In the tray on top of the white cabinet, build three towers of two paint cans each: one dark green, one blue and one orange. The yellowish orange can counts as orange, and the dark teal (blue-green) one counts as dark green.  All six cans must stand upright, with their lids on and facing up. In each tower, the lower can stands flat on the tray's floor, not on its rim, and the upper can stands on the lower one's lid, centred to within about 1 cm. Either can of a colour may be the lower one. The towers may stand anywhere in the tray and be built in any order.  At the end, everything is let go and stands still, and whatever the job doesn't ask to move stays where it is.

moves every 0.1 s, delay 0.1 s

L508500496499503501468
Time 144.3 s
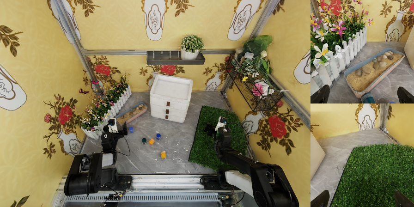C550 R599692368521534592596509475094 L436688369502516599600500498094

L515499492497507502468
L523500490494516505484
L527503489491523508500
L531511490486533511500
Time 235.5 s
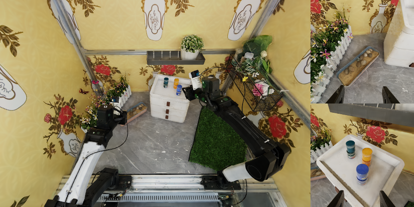C550 R545631392463540584591499540052 L450652366512549586599500486052

R502499494
R502498495
R502497495
R501497497
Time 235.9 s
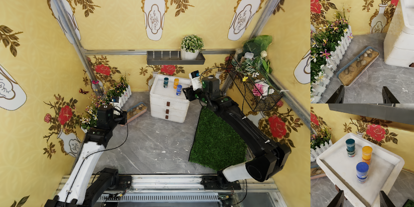C550 R545632391464542583591499540052 L450652366512549586599500486052

R501497498
R500497500
R500497500
R500497500
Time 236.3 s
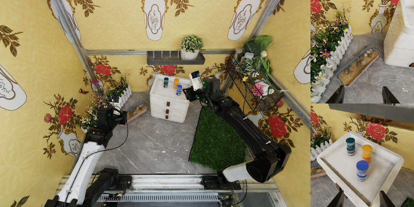C550 R545632391464542583591499540052 L450652366512549586599500486052

R499497501
R499497501
R500497501
R500497501
R500497501
R500498500
R499499500
hold
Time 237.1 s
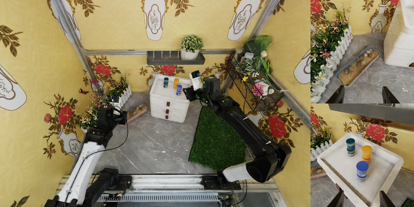C550 R545631391464542583591499540052 L450652366512549586599500486052

hold
hold
hold
hold
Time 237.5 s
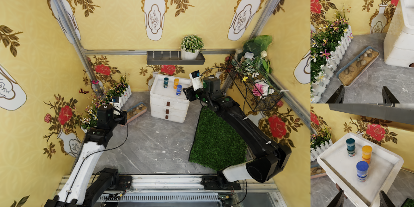C550 R545631391464542583591499540052 L450652366512549586599500486052

hold
hold
hold
hold
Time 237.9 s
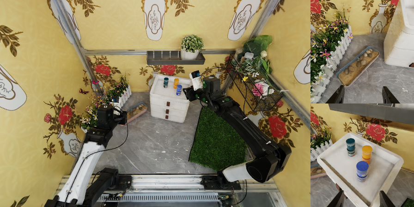C550 R545631391464542583591499540052 L450652366512549586599500486052

hold
hold
hold
hold
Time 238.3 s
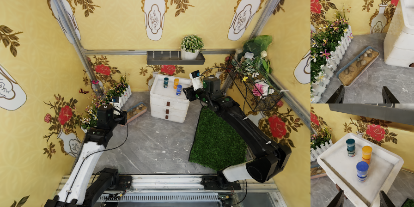C550 R545631391464542583591499540052 L450652366512549586599500486052

done
